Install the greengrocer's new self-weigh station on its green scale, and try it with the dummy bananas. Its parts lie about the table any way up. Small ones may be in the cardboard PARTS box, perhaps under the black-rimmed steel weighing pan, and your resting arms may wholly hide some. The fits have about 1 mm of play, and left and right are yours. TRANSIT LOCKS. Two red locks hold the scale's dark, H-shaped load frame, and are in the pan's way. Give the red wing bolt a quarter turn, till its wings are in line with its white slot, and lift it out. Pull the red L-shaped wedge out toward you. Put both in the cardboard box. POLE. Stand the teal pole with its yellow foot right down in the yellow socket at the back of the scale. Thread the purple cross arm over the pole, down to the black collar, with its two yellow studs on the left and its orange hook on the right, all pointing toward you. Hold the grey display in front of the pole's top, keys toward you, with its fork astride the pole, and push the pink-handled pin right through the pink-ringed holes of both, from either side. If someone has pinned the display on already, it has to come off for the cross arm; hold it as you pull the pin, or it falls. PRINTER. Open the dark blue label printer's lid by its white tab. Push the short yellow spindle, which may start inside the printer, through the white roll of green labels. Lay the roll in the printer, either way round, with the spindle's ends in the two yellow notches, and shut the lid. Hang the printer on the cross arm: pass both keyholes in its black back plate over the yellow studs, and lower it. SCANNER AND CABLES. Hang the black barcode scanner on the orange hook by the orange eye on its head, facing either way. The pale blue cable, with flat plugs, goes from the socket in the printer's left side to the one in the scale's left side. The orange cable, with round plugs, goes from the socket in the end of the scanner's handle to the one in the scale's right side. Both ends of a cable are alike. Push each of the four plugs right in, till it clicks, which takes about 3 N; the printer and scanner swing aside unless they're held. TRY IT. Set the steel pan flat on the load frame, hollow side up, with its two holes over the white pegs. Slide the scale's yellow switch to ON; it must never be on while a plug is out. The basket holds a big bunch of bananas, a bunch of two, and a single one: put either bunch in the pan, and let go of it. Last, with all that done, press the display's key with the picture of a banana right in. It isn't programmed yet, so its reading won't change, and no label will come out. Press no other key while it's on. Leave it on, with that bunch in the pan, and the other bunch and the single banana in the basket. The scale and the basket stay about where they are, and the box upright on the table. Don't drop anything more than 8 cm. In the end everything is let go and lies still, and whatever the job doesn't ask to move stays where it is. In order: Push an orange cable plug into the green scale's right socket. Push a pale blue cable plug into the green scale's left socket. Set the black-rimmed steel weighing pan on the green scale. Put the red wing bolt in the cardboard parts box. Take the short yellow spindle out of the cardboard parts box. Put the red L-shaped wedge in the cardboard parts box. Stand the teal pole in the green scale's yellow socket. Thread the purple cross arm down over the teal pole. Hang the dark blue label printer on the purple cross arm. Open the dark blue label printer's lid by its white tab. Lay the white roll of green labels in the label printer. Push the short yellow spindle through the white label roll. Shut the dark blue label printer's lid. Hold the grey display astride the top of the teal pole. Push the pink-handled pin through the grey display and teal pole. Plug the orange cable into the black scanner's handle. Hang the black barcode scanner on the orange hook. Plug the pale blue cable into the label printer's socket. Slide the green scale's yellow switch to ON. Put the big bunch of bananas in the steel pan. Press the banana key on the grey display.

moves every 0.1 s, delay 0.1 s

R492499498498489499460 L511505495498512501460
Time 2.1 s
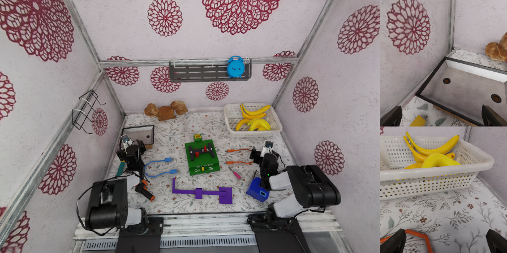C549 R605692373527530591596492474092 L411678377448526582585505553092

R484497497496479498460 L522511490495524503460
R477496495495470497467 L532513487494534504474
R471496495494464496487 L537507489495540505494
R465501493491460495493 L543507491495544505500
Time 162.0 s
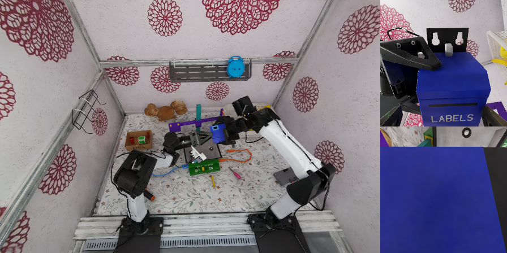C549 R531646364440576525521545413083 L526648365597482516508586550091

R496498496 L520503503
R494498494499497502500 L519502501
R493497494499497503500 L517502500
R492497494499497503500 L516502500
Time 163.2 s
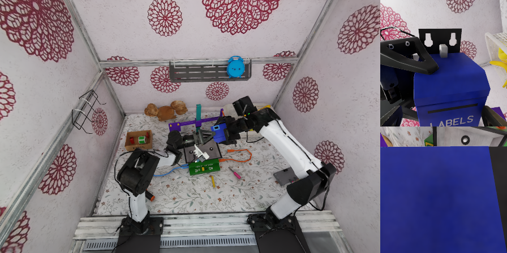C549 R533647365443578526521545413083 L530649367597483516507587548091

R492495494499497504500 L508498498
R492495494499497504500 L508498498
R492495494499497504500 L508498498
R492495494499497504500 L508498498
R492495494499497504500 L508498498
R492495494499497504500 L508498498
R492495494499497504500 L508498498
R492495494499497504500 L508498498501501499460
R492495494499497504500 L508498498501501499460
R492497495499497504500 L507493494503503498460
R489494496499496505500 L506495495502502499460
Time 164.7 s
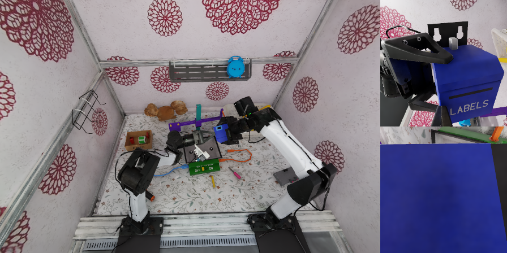C549 R536648366447580528519544412083 L530646366597479515510584554000

R480490491499493508500 L500500500500500500500
R480490491499493508500
R481490491499493508500
R482491490499493507500
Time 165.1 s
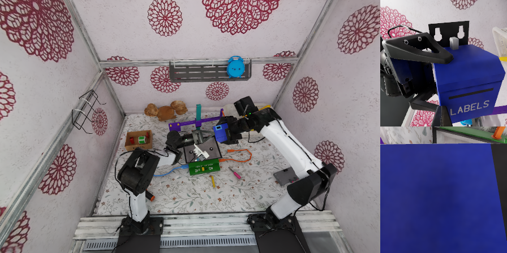C549 R536648366446579528519544412083 L529646367597479515510583555000

R482491490499493507500 L501501500
R482491490499493507500 L501500500
R482491490499493507500
R482491490498493507500
R482491490498493507500
R482491490499493507500
R482491490499493507500
R483491490498493507500
R483491490498493507500
R482491490499493507500
R482491490499493507500
R483491490499493507500
R483491490499493507500
R482491490499493507500
R483491490499493507500
R483491490499493507500
R500500500500500500500
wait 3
L493503499500500500500
L486504498
L482505497
R500500500500500501500 L479507497
R502501501500500501500 L479509498497500502500
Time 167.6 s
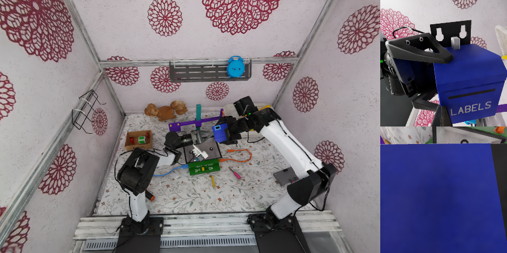C549 R534648365443578526520544413083 L528645366596477513512581558000

R504501503 L480510498496500502500
R506499505501501500500 L480509500495499502500
R510500509502503499500 L481508498496500502500
R514502512503505498500 L482505496
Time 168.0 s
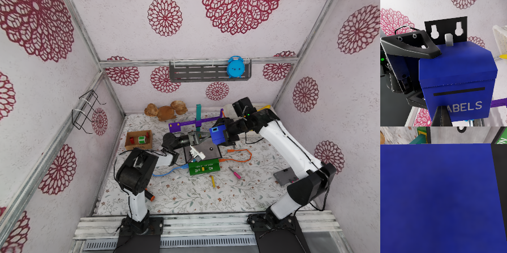C549 R530647362437575520522542412083 L525647366596477514511582557000

R517503515504506496500 L484503495
R518503516504506497500 L486501495
R518502516504505500500 L488500495
R518502516504505499500 L489500495
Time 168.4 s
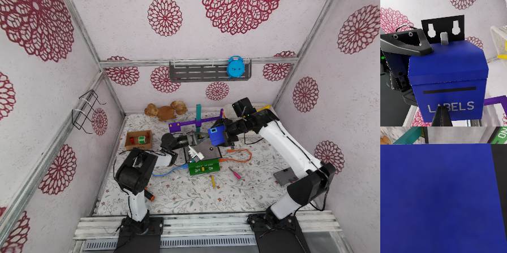C549 R529647361433573516523541412083 L523648366596478514511582556000

R518502515505506497500 L489500495
R519501516505507495500 L489500495
R520502518506508494500 L491500496
R522503519506509493500 L494500498
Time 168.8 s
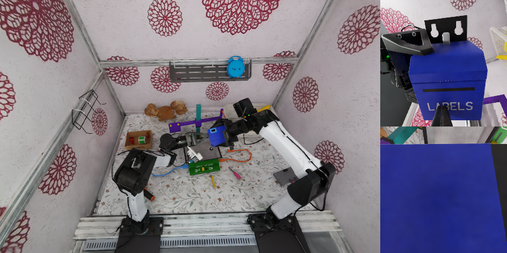C549 R528647360429569513523541412083 L521647365597478514510583555000

R522504520506509492500 L498501499
R521504518506509492500 L499502499
R519504516505508492500
R514504512504507493500
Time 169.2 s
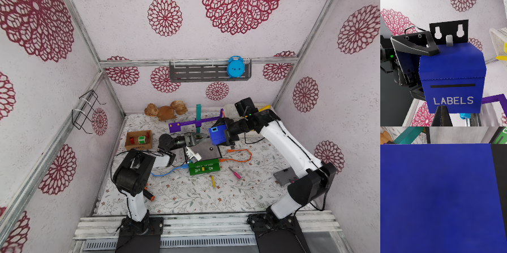C549 R530647362430570516521542412083 L520648364597479513511583555000

R509504508503505494500
R506503505502503495500
R504502503501502497500
R501501501
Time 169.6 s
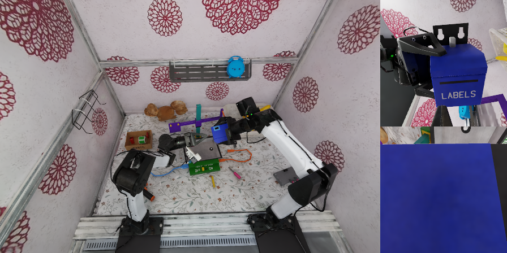C549 R533648365435573522520544412083 L520648364597479513511583555000

R500500500
hold
hold
hold
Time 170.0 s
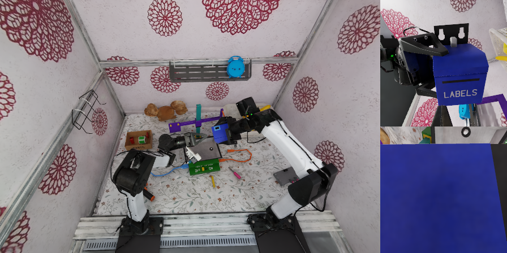C549 R533648365436573522520544412083 L520648364597479513511583555000

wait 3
R496497498500499502500 L501503500498500501540
R493496496500498503500 L503506499496500501540
R491495495500497504500 L503509499494500502540
R490493495500496504500 L504510500494500502540
R488492494500496505500 L504510500494500502540
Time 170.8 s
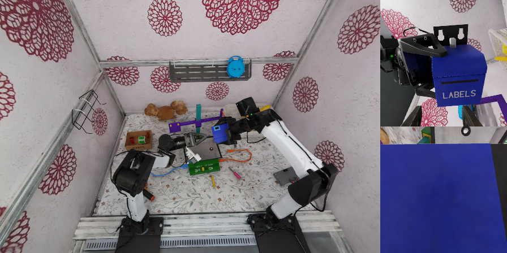C549 R533648364435573521520544412083 L520649364597480514510584553066

R488492494500496505500 L505508500495500502526
R489492495500496505500 L504508500495500502510
R491492497500497505500 L504506500496500501500
R493493499501498504500 L504505500496500501500
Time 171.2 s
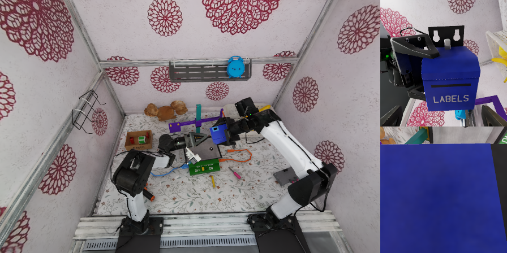C549 R531647363433571519522544413083 L520650364597481514509585552091

R494494500501499503500 L504505500497500501500
R495494500501499503500 L503505500497500501500
R495494500 L503504500
R495494500 L502503500
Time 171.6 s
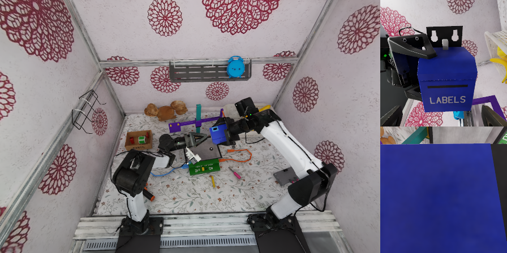C549 R530647363432571519522544413083 L520651365597482515509586550091

R495495500 L502502500
R496496500
R498497500
hold
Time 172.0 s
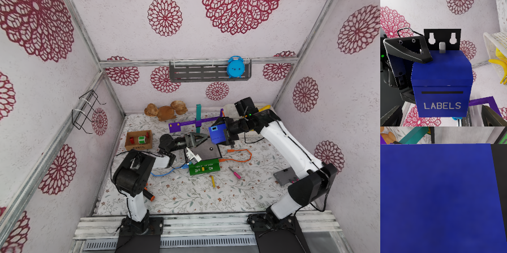C549 R529646363430569518522545413083 L521651364597482515508587549091

hold
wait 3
L504499500
L508498501
L512497502
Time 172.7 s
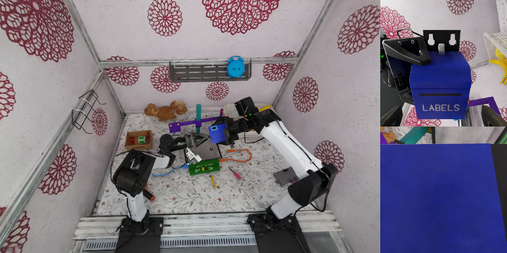C549 R529645363430569518521545413083 L521651364597482515508587549091

L513496503
L513494506
L513494507
L513495508
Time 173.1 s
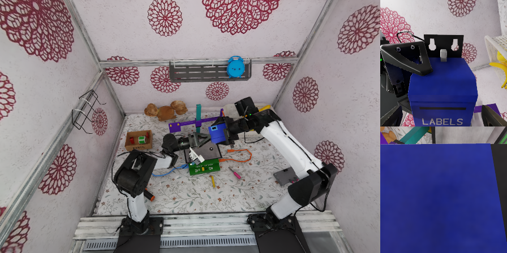C549 R529645363430569518521545413083 L526650363597482514509587548091

L512497508
L511500507
L510501508
L511502508
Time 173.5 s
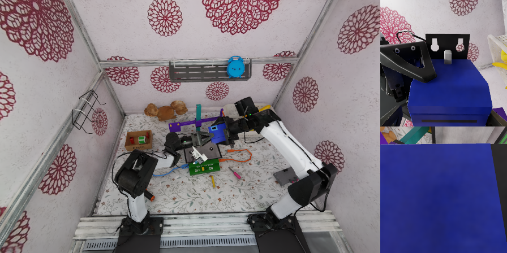C549 R529645363430569518521545413083 L529648364597482514509587549091

L511501508
L509502507
L506502507
L503503507
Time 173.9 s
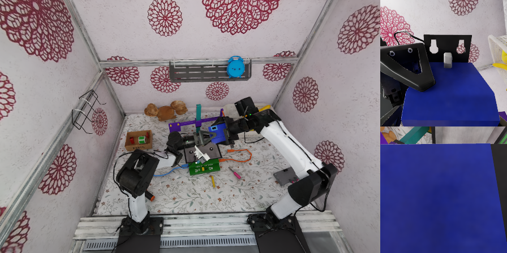C549 R529645363430569518521545413083 L531648364597482514509587548091

L503503507
L502502506
L502502506
L502502504
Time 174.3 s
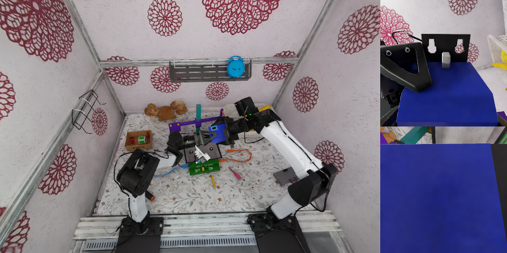C549 R529645363430569518521545413083 L531648365597482515508587549091

L501501503
hold
hold
hold
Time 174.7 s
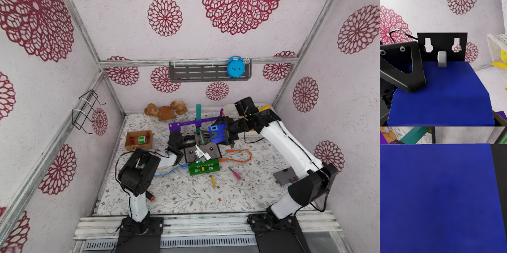C549 R529645363430569518521545413083 L532649366597482515508587549091

hold
hold
L500500500499500500460
L500500500499500500460
L500500500499500500460
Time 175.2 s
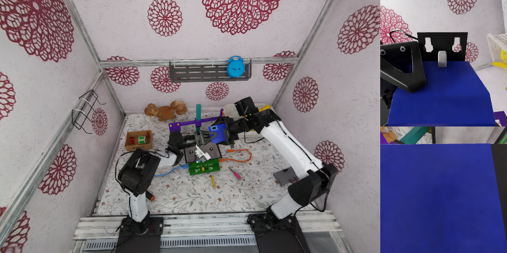C549 R529645363430569519521545413083 L532649366597483515508587549071

L500499500500500500460
L500499499500500500460
L500499500500500500460
L499500500
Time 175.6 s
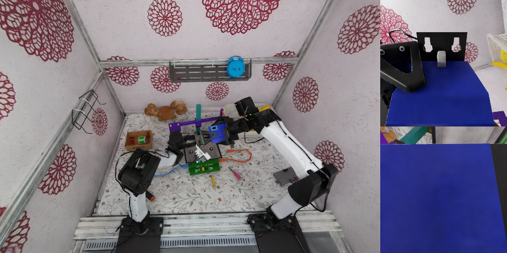C549 R529645363430569519521545413083 L532649366597483515508587549072

L499499500
L500500499
hold
R500501500500500500514
R500501500500500500509
R500501500500500500506
R500504501 L499496499
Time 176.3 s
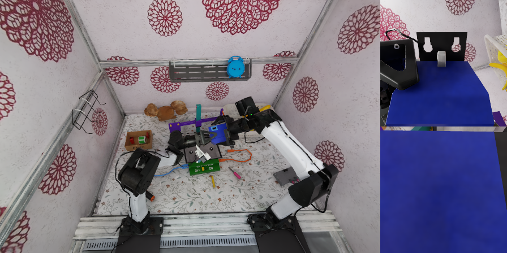C549 R529644362429568520521547414091 L532650366598484515507588547072

R500506502 L499495498
R500506501 L499495498
R499506501 L499494498
R499506501 L499495499
R504502500 L499496499
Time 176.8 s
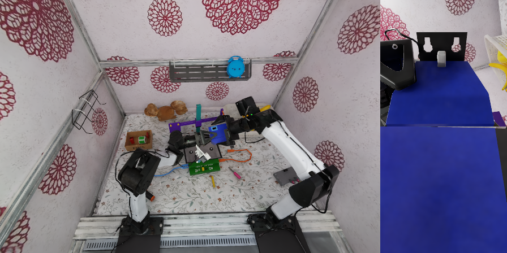C549 R529644362429568520521547414091 L532650366597484515507588548072

R508498499 L499497499
R511494497 L499498499
R514491496
R515491495
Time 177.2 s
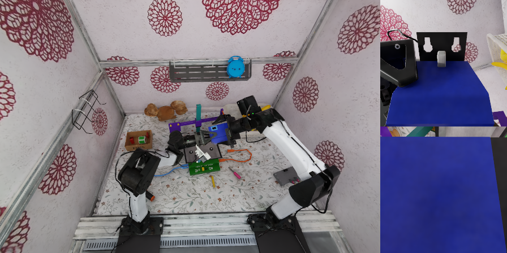C549 R530642363429568520521547414091 L532649366597482515508587549072

R515491494
R518489493498500498500
R520486492
R526480489497500499500
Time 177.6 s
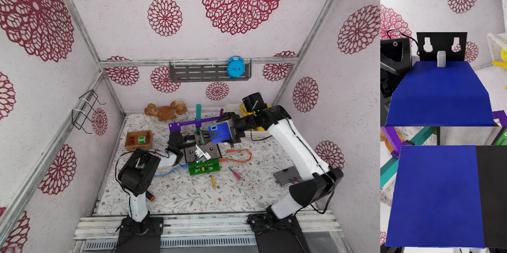C549 R536637362430568521520548415091 L532649366597482516508587549072

R531476486496499499500
R524486486495498498500 L481501487496499500490
R513499488494497498500 L461500475493497499490
R503511489492497498500 L450497467490495497490
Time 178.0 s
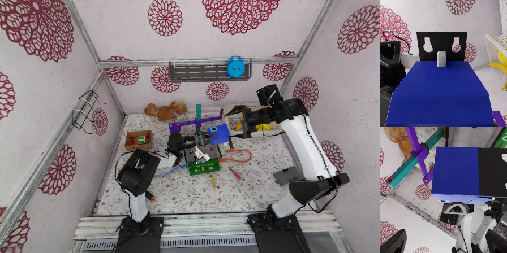C549 R544627361430567524519550416091 L528654362598486517505590543072

R501512493493498499500 L448484470491493493490
R500510495495499499500 L460482481488491489490
R500508496495499499500 L470488491482489488490
R500508496496499499500 L479495505475485486490
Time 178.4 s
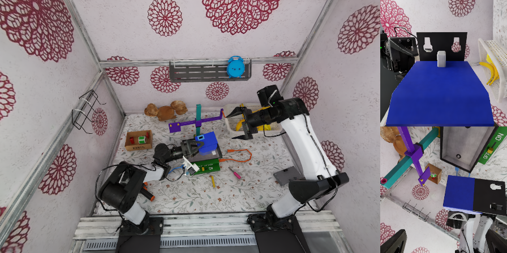C549 R544629360430568521520547414091 L514652352595484526507595532072

R500506498497499499500 L483497515471482484490
R500503499 L484496520470480481490
L484497520469479480490
L480499519469478478490
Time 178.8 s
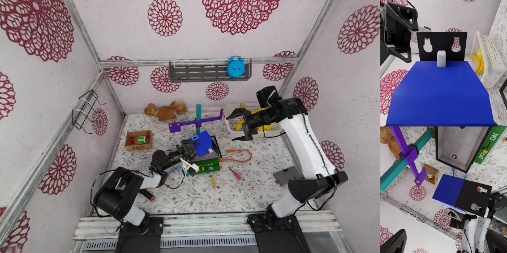C549 R544630359430569519521545413091 L511655355588484544514599507072

L476499518470477477490
L473503517470477475490
L470507517471476475490
L467508514473476473490
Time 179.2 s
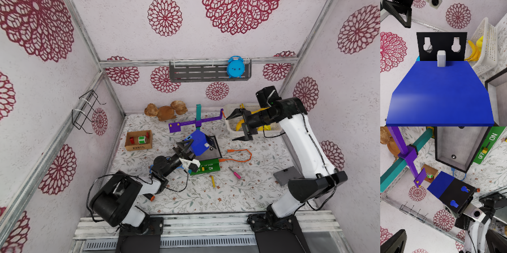C549 R544631359430569518522545413091 L506658359574486565533593483072

L465507512474475472490
L463506508477475470490
L461504506479474468490
L458506503482474467490
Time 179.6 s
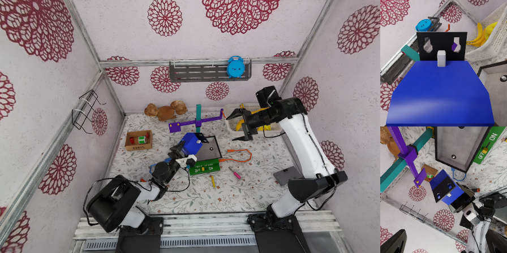C549 R544631359430569518522545413091 L496664361552492585561574470072

L455506501483473466490
L453506497486472465490
L452504494489472465490
L451506492491471465490
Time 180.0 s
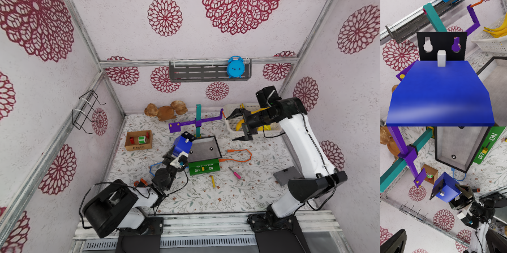C549 R544631359430570518522545413091 L484668360527497596585549478072

L450508490493471465490
L462506496496472467490
L474505502497474470490
L497502516499478475490
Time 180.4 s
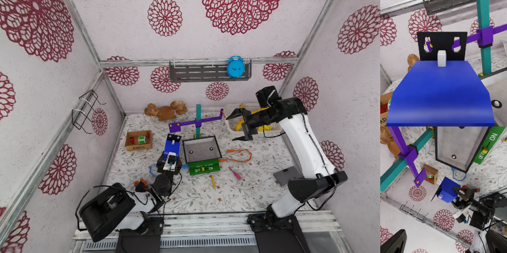C549 R544630359430569519522545413091 L472672357500501600597523500072

L515496527502481478490
L525494536503486483490
L525495537504490486490
L514495536504493490490
